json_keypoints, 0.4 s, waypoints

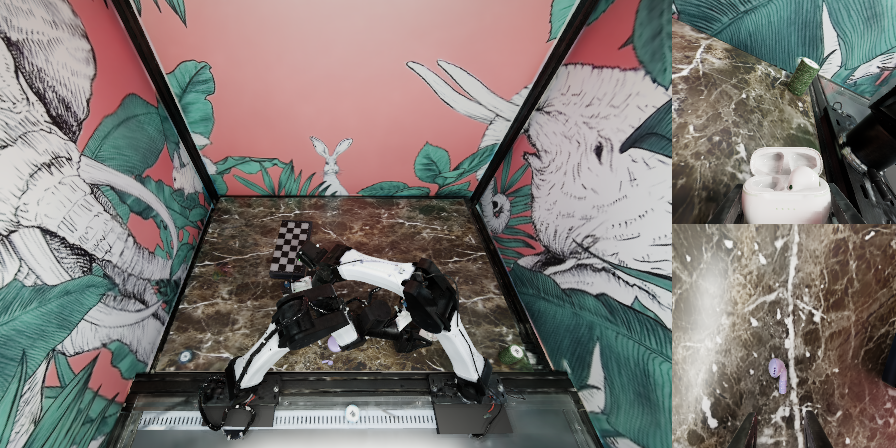R 246 131 56, -6 35 -93, 98 19 1, 29. L 130 -206 56, -9 -97 -22, -90 -2 44, 49. Camera -121 62 880, 63 -1 -77, -1 -100 1
{"right": {"points": [252.6, 89.1, 168.0, 221.8, 126.9, 55.6, 269.5, 136.0, 56.1]}, "left": {"points": [140.9, -89.0, 82.3, 99.1, -206.2, 71.5, 160.9, -205.2, 41.0]}}

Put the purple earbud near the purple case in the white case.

{"right": {"points": [248.6, 99.2, 156.3, 215.3, 141.1, 46.0, 264.1, 149.8, 45.8]}, "left": {"points": [141.9, -88.7, 81.3, 118.4, -205.7, 62.6, 142.8, -205.5, 50.6]}}
